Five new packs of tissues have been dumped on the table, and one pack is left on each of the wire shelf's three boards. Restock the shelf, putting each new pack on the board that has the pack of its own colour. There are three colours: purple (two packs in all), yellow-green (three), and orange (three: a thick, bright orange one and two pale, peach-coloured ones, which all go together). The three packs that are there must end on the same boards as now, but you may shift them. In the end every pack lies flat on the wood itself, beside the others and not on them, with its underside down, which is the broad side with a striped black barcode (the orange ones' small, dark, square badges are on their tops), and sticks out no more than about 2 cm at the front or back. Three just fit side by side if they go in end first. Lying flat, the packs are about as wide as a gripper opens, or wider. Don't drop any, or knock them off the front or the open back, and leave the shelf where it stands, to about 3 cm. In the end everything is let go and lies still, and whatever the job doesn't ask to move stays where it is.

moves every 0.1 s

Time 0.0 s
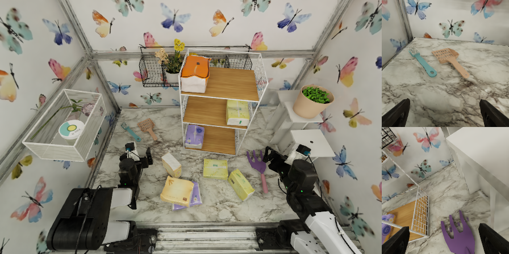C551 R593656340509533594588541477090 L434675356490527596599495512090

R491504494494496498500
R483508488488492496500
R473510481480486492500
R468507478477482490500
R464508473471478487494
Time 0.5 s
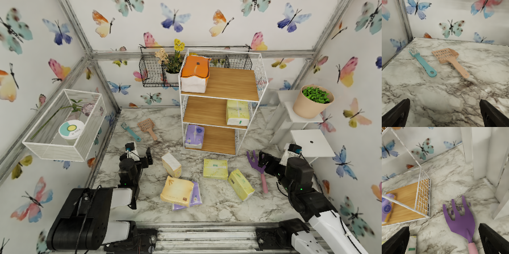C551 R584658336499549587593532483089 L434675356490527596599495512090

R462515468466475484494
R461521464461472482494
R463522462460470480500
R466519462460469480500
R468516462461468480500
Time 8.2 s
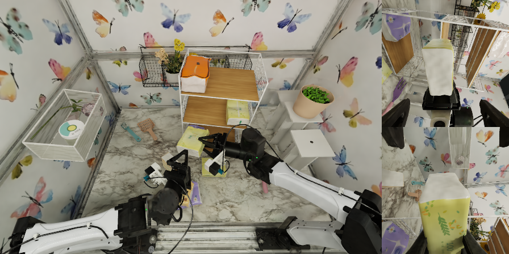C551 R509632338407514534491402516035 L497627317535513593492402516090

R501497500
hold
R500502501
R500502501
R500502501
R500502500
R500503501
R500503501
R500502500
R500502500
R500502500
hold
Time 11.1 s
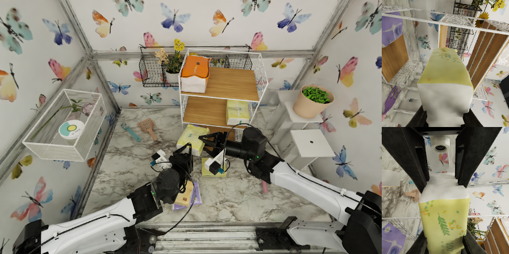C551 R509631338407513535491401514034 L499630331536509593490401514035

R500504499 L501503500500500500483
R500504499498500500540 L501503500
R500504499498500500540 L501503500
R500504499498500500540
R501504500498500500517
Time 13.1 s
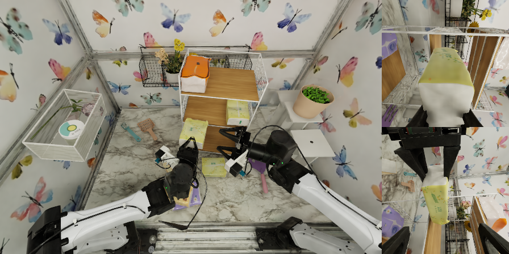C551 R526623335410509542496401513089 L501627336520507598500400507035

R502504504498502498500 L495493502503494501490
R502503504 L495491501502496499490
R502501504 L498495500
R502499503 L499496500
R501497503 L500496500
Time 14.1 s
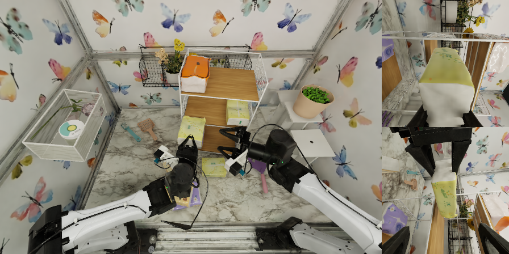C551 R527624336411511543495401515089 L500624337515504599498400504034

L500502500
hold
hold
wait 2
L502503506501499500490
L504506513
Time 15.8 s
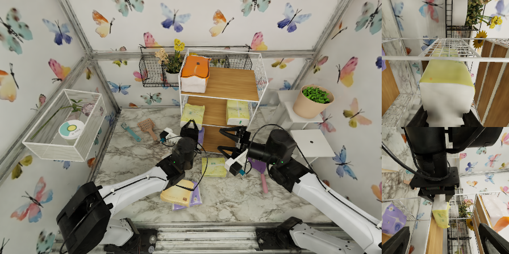C551 R527624336411511543495401514089 L501631362514506599501400506034

L500500511502500499540
L500499508502500499540
L499499505501500499540
L500501504501500499517
L499504504500500500510
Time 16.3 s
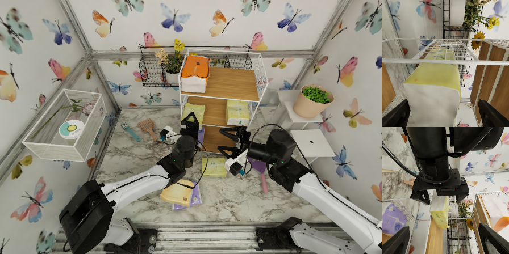C551 R527624336411511543495401514089 L501629363514504599500400504088

L499505504
L499505504
L501505502
L502503501
L499502487500492501500
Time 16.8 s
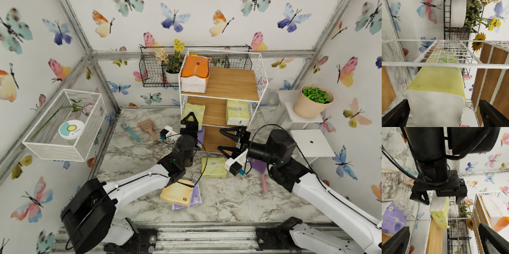C551 R527624336411511543495401514089 L501630364513504599500400504089

L497501474500484501500
L494501468501480501485
L490502468500479501485
L483502481500482501460
L483503490500486501460
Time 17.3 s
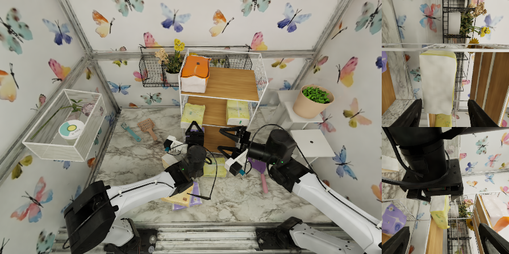C551 R527624336411511543495401514089 L503629355498502600500400502049

L486504495499491501460
L491504496499494501476
L494505497499496501488
L495505497499497501500
L496505497
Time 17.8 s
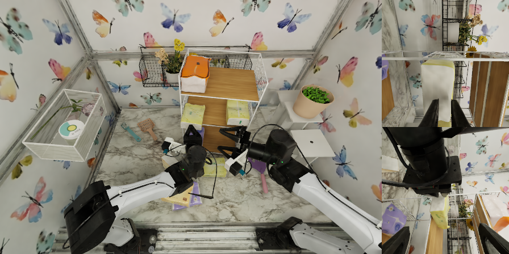C551 R527624336411511543495401514089 L500629354491502600499400502016

L498505497
L499504498
L501504508499503500500
L502505518499506500500
L505504528499515500500
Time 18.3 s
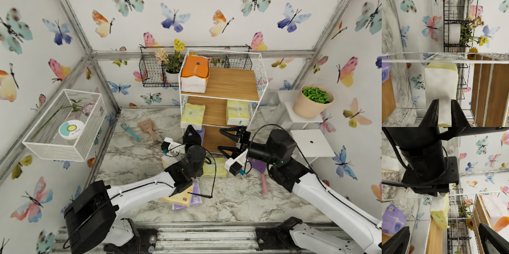C551 R527624336411511543495401514089 L499631356492503600500400503016

L509503536499523500500
L514501534499523499500
L518500528500520499500
L520498517500515499500
L517493509501511499500
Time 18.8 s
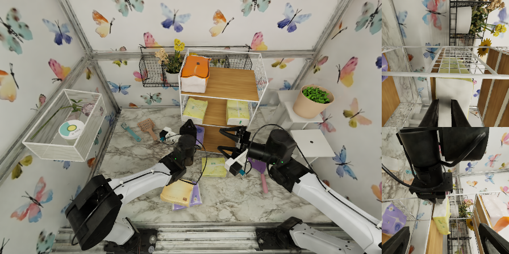C551 R527624336411511543495401514089 L499634366509507599502400506016

L512489505502507498500
L508489504503504498500
L505489504503503498500
L505489505503503498500
L504490504502502498500
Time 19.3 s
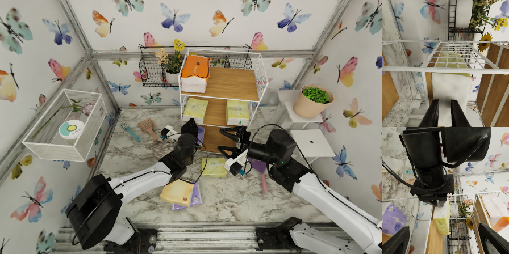C551 R527624336411511543495401514089 L501633367513506599501400506016

L502493503
L501496501
L499499501
hold
hold
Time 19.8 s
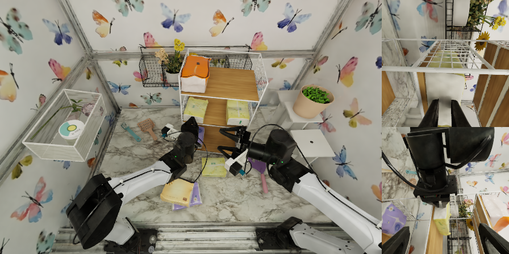C551 R527624336411511543495401514089 L502631368514504599500400505016

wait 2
R500512500488503498500 L496499475
R501524501477506495500 L492497451
R501539501464511491500 L476477457503500504540
R501552501455514488500 L462454475506500506540
R501564498449517484500 L464461496505498506540
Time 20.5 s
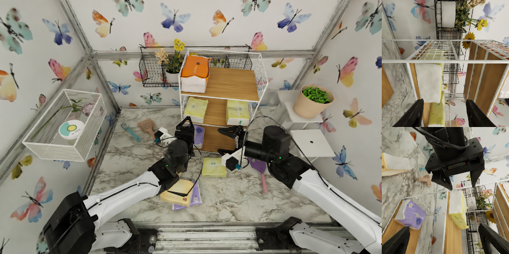C551 R527631338417529547492410542089 L495622357514499599500400499059

R504572497446519481500 L480485500501499507535
R507576495446522476500 L500504498497503507526
R510577492447524473500 L505510497496503506508
R512577489450526469500 L504508496497503504500
R515576486452527466500 L504505496498502502500
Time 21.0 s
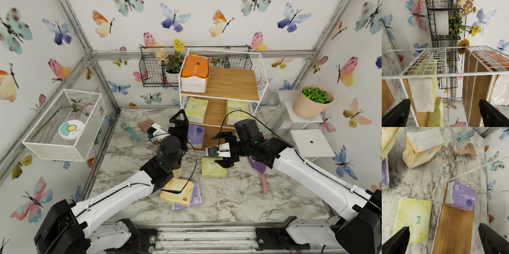C551 R525654340442575534490453588089 L492620358514500599505400499089

R517575485457527462500 L502503497
R519572483460527459500 L501501497
R521565481466524459500 L501500497
R522558480471521459500 L500499498
R522537479480514470500 L499498498
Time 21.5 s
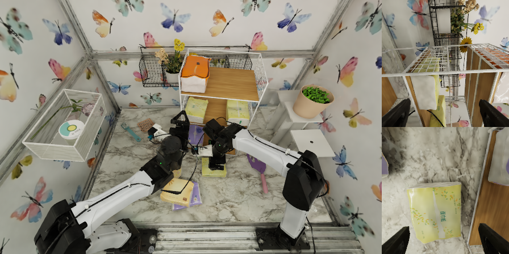C551 R526678341487599507506493600089 L492621358515501599506400500089

R520518479487509480500 L498498499
R518504479492504489500
R513499483495502493500
R508499485496500495500 L500502500
R507499486496500496500 L500502500
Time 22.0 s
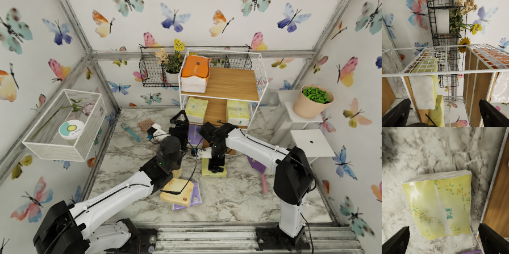C551 R529680339499600502512498599089 L492620357515501599506400500089

R506499487496500497500 L500502500
R504499491497500498500
R503499494 L500502500
R501499497
hold
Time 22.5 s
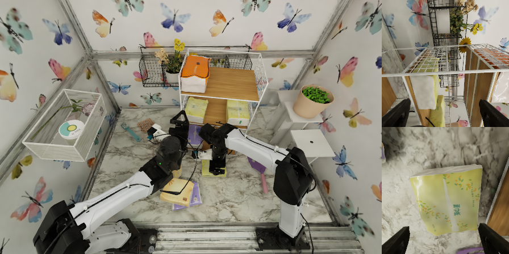C551 R530680336501600499512501599089 L492620357515501599506400500089

hold
hold
hold
hold
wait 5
R498506503500498501500
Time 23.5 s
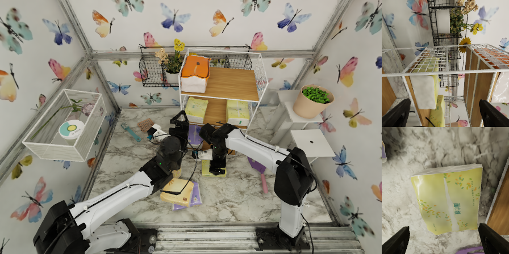C551 R530680336501600499512501599089 L492620357515501599506400500089

R497512505500496500500
R495517507500494500500
R495522509500493500500
R496521507499494499500
R498520505498496498500
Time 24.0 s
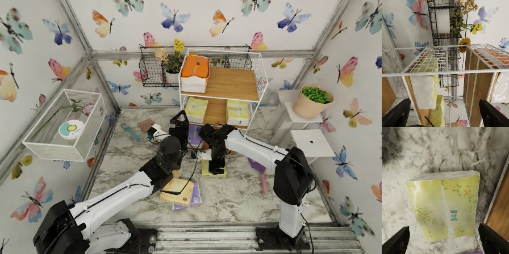C551 R529682338499600501507499600089 L492620357515501599505400500089

R500517503498497498500
R500514503498498498500
R501514502498498498500
R501513502498498498500
R501512502498499498500
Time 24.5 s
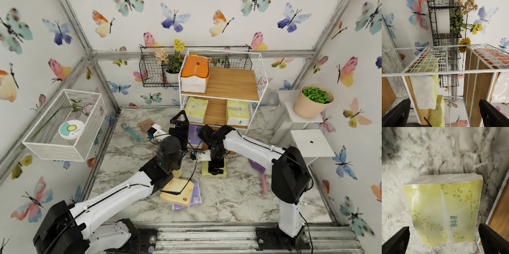C551 R529685338500600500505500600089 L492620357515501599505400500089

R501508501
R501503501
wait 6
R500507501
R500515501
R501522501
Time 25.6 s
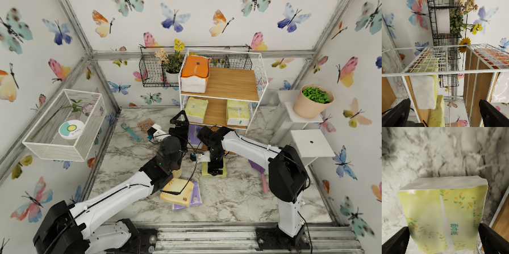C551 R528688338500600500505500600089 L492620357515501599505400500089

R502528500
R502523499499500499471
R502517499499500499471
R503514498498500498481
R503514498498500498481
R504514498498500498481
R503498498
R503481497
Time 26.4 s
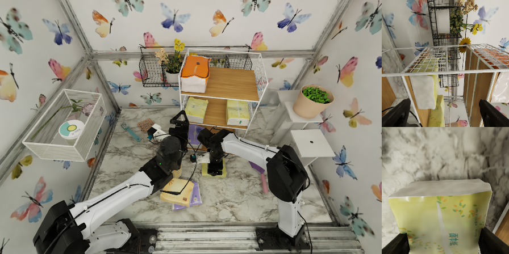C551 R528690338500600500505500600081 L492620357515501599505400500089

R500466493498512502490
R497453490499523506490
R492444485499538511490 L508504482497501504500
R488434482500548516490 L515507464495502507500
R483428482500554519490 L513516443493502512500
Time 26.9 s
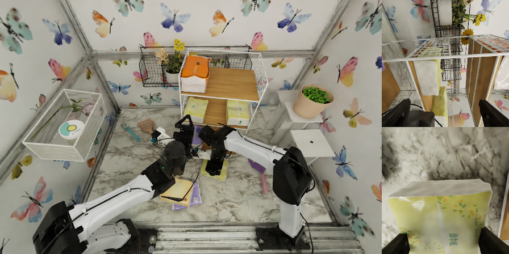C551 R527682335495600497537504593081 L498622350520504598509400502089

R480429480499557521490 L500520434493500514500
R479434478495557521490 L487529432495497517500
R479439478492558521490 L482536434496496519500
R480440480488557522490 L484542436499495521500
R480440482486557523490 L486542438501494521500
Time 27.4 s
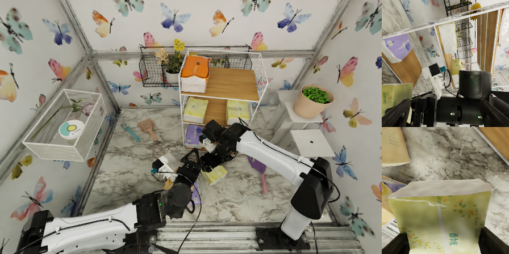C551 R521666328476597500584522549081 L501633319528513595527404505089

R481438483485556523490 L497536447505494521500
R481435485484554523490 L506529456509494520500
R483435487484549523490 L514519474510493517500
R485438489485544522490 L518509486511493513500
R490450491490531517490 L509496496508494506500
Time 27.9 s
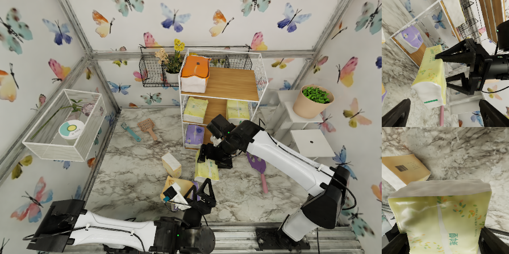C551 R516653325459591500590541488081 L509647303527512595550413497089

R493460494495519513490 L503485501505494500500
R494466497500510510490 L498483502503495498500
R495469498503506508490 L497486502503496499500
R496469499504503508490 L496492502502497501500
R496469499505502508490 L496493502502497501500
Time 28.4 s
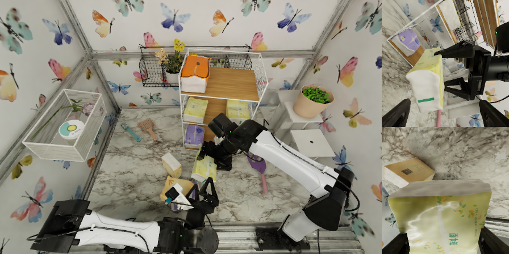C551 R515649324455589501586544474081 L510644303525509597548413496089

R497472498505501507490 L496495501502498501500
R498481498504500504490 L497495501
R498492499 L498496501
R499502500 L499497500
R500506500
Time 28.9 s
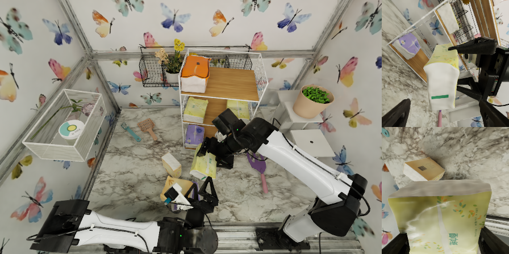C551 R514642324449586505583550476081 L509643303523508597550414495089

R500506500
R500506501
R500506501
R500505501
R500505501
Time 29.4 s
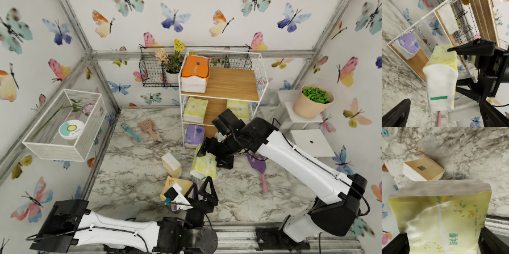C551 R514642324450586505583550475081 L509643303523507597549413495089

R500505501
R500504501
R500502500
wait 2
L502503510
L504505521501501499500
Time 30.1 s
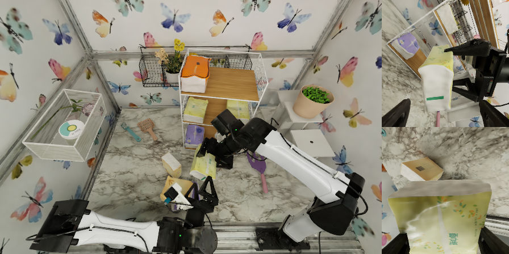C551 R514643324450587504584549475081 L509642304523507597548413495089

L506508529502502499500
L509510532502504500500
L513506523502505500500
L513502515501506499500
L510502506501506500460
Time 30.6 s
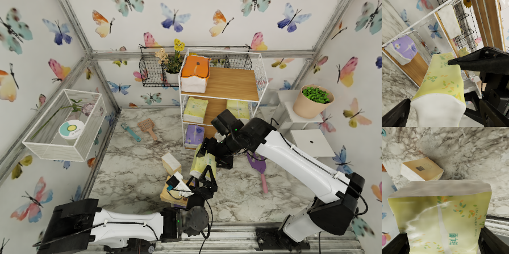C551 R514643324451587504584549476080 L510644314522505597546412494080

L507504503500504501460
L505507501500503502460
L507502501500503500467
L507501501500504499475
L507500501500504498480
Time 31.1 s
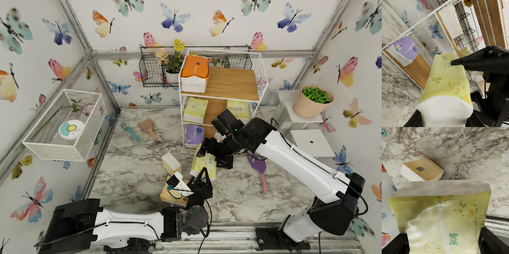C551 R514643324451587505584549476080 L510645315521505598549413494039

L507500500500504499480
L507499500500504499480
R500500499499500501514 L506499499500503499490
R499500498499500501510 L506499499500503499490
R499500498499500501508 L505499498500503499490
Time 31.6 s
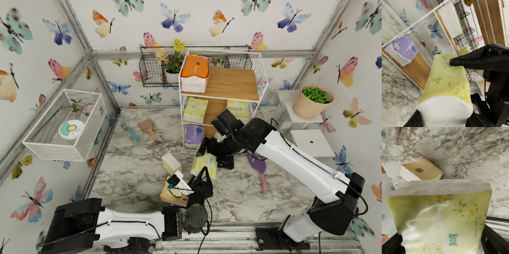C551 R515644324452587505584548475089 L511645316523505597549413493039

R498499498 L504499498
R497497499 L500499499
R497496501
R506480500
R515465500 L498501500
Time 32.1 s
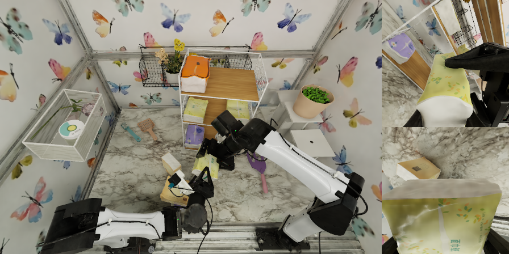C551 R515643323452588503585547475089 L512644315525504597547412491038

R523451499 L498501500
R528443499 L497504500499498503490
R537447507511503508500 L496509500499498506490
R546458513518506511500 L496507500499498505490
R556468517525510511500 L497495515497495488490
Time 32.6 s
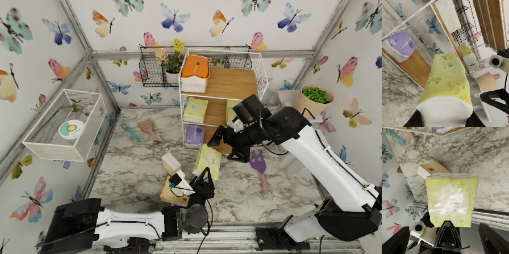C551 R527626325444581514578558476090 L512645315526506596548412492038

R554462522532511514500 L499486530494492473490
R546458527536510513500 L509466539493490463490
R540459530536510511500 L518451542493489458490
R524471526527507506500 L524445537495493464490
R512482519517504502500 L523449535496495473490
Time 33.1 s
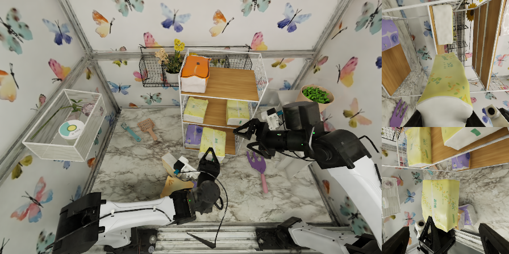C551 R543614330436561547565576489090 L518630329517504598509400502038

R505489514510501500500 L512472524497497485490
R505495510506501499500 L505490514498498493490
R505497508504502498500 L500502505
R506499507504502498500 L499502504
R506500507503502498500 L499499504
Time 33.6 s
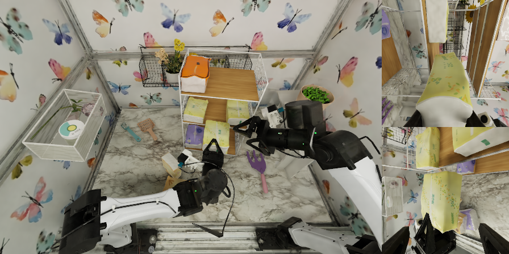C551 R543612332435558549564577495090 L521626332516505599501400505038

R505500506502502498500 L499498504
R503500503 L499498504
R502500501 L499496503
L499495502
L500494501
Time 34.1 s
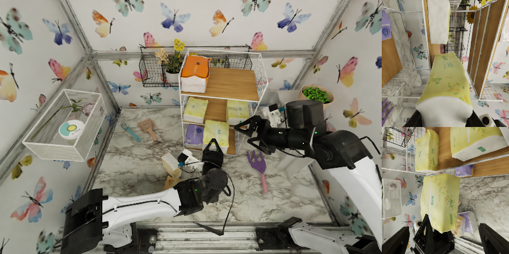C551 R544612333436558551565576495090 L521626333515505599501400505038

L500495500
L500496500
hold
hold
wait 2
L498501507
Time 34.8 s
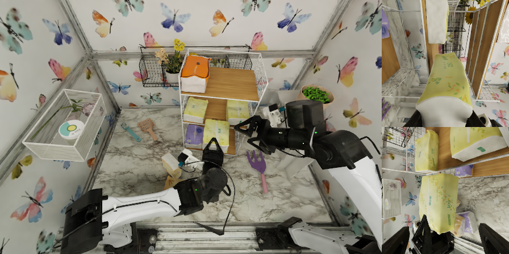C551 R544612333436558551565576495090 L521625334515504599499400504038

L497503513
L498505522
L502506526500500501490
L507506532
L510503536
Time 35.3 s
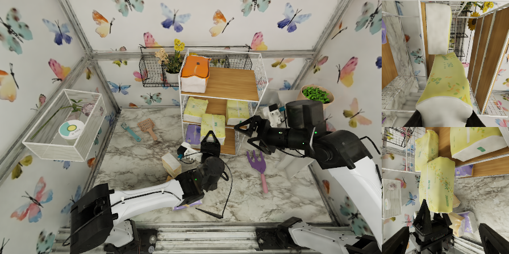C551 R544612333437558551565576495090 L519627344512504599499400505038

L511503538
L512505538500503501490
L512508532500503502490
L511509527500503502490
L508507518500503501490
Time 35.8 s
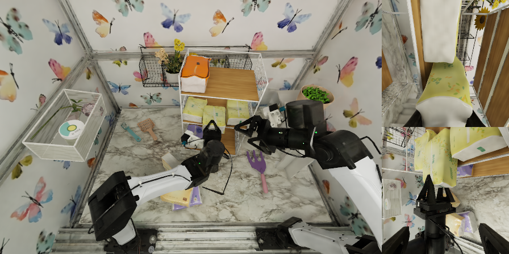C551 R544612333437558551565576495090 L522630359512505599499400505038

L506504512
L504501505
L504502502
L503502501
L503502501
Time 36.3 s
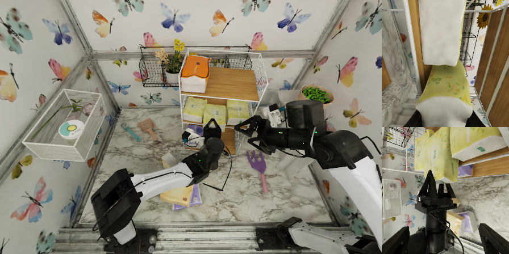C551 R544612333437558551565576495090 L523630361513505599499400505038

L503501500
L502501500
L502501500
hold
hold
hold
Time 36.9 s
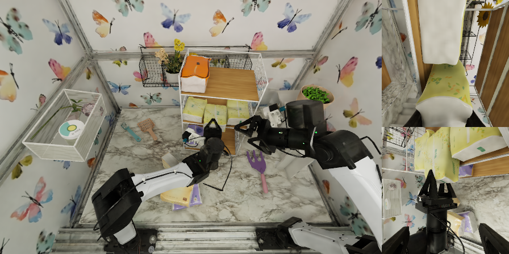C551 R544612333437558551565576495090 L523630361514505599499400505038

hold
L500501500500500501540
L500501500500500500540
L500501500500500500540
L500503500500500501513
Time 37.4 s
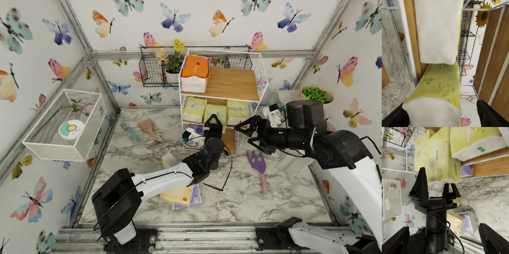C551 R544612333437558551565576495090 L523629361514504599498400504086

L500504500499500502507
L500504500
L500504500
L500504500
L498504486500493502500
L496504472500486502500
L493504465500483501484
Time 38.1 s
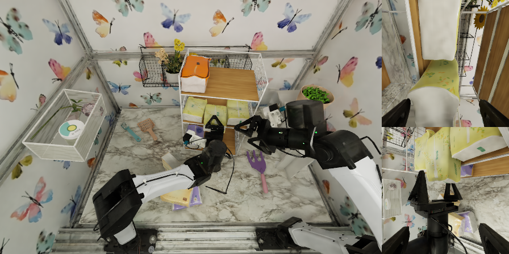C551 R544612333437558551565576495090 L524629357510504599499400504086

L491504464500483501484
L486504479500485501460
L485504490500488501460
L487504497500492500460
L491504498500495500477
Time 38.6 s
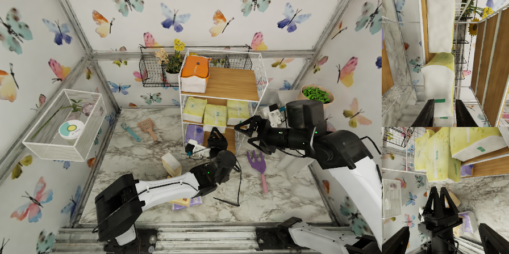C551 R544612333437558551565576495090 L523629350499503600500400503023

L494504498500497500488
L495504498
L496504498
L497504498
L498502499
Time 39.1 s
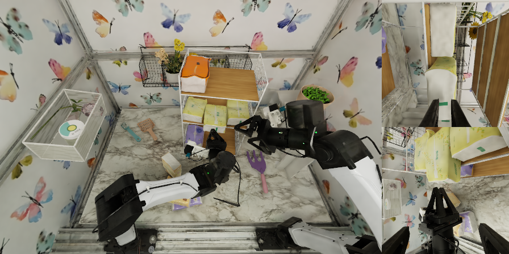C551 R544612333437558551565576495090 L522630350496503600500400503016

L503502509500502499500
L507502519499504499500
L511502530499512499500
L513499539499519499500
L514495536499519498500
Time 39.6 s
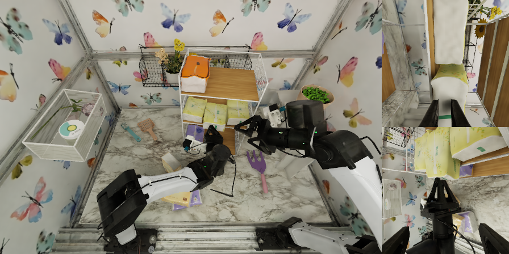C551 R544612333437558551565576495090 L521633359502505600501400505016

L517493530500516498500
L519492516501512498500
L517493507501509499500
L512493503501507500500
L509491503501505499500
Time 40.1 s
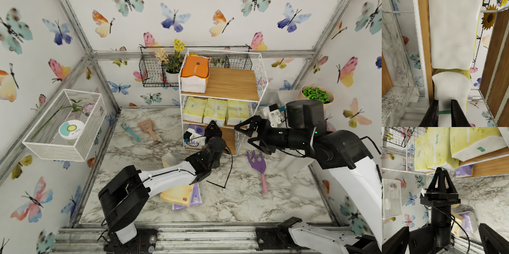C551 R544612333437558551565576495090 L524633364511506599500400506016

L507491503501504499500
L506491503501503499500
L504493502
L502497502
hold
